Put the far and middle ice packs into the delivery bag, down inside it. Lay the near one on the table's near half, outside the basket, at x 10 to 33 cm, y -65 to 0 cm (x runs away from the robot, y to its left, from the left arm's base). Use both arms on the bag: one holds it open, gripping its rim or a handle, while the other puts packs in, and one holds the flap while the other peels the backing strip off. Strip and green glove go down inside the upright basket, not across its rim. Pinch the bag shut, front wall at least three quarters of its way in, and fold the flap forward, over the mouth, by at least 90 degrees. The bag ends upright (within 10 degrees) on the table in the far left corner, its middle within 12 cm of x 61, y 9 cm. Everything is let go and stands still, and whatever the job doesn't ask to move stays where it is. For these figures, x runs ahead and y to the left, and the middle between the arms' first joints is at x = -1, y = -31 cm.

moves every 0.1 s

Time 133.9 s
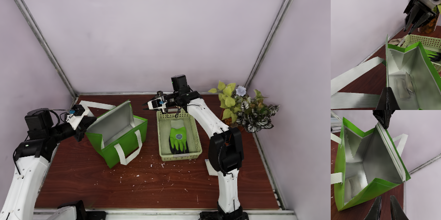C551 R474655376404527493477437574012 L428647355561535571566527430000

R487506517500508494500 L501499501510501509500
R486505519500508494500 L502499501510501510500
R491506512499506495500 L501499501508501508500
R493507510498505495500 L501498502506501505500
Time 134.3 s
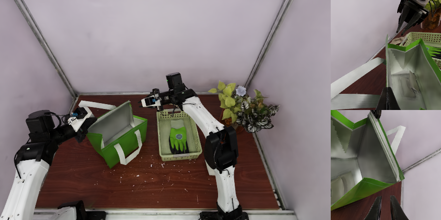C551 R469655380405532499478437574012 L429647355559534573564535432000

R495506509498505496500 L500498502504501504500
R494505510499505496500 L500498502504501503500
R493505508499504496500 L500499502503501502500
R493505508499504497500 L500499502503500502500
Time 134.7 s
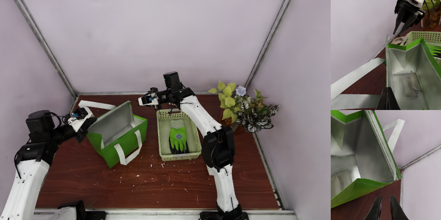C551 R467656383406535503479437575012 L428647355558534574563537432000

R494505507499504497500
R495505507499504497500
R497504506499503497500
R498503504
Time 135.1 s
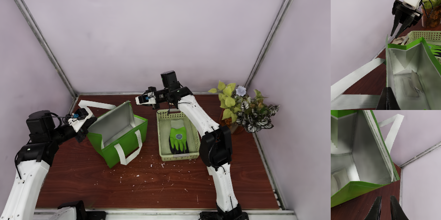C551 R465656385407537506480438575012 L428647355558534574563539433000

R500503502
R501503501
R501503501
R500503501
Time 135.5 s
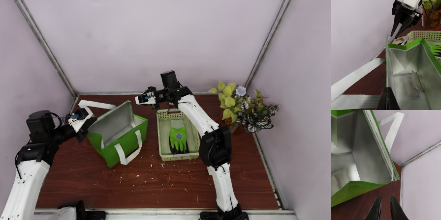C551 R465657385408538506480438576012 L429647355558534574563539433000

R500502501
hold
hold
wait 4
R495497499
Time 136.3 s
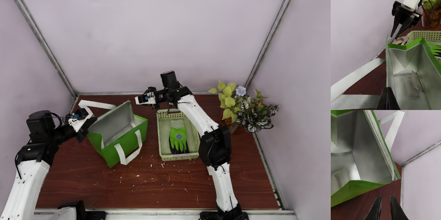C551 R465657385408538506480439576012 L429647355558534574563539433000

R490495499
R490496498
R490498496
R492500496
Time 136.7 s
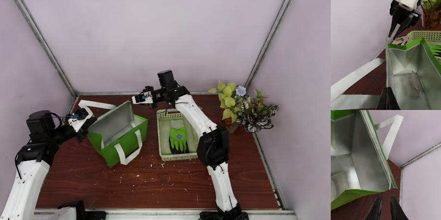C551 R462656385408538506480438576012 L429647355558534574563539433000

R492499498
R495499499
R495500498
R494501497
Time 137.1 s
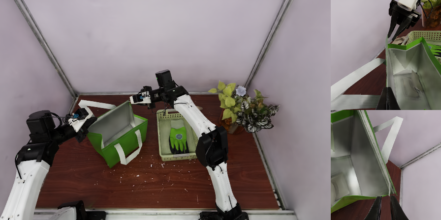C551 R460655384408538506480438576012 L429647355558534574563540433000

R493500496
R493500496
R496499498
hold
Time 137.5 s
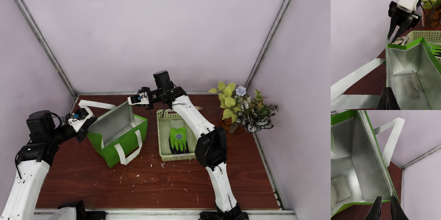C551 R459655383408538506480439577012 L429647355558534574563540433000

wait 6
R504500503
R509501505
R510502505
R509501505
R508500505
R505499503
R501499501
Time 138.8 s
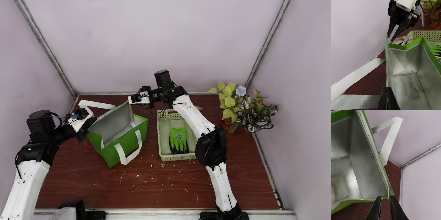C551 R459654384408538507480438576012 L428647355558534574563540433000

R500501499
R498502498
R497502497
R497501497
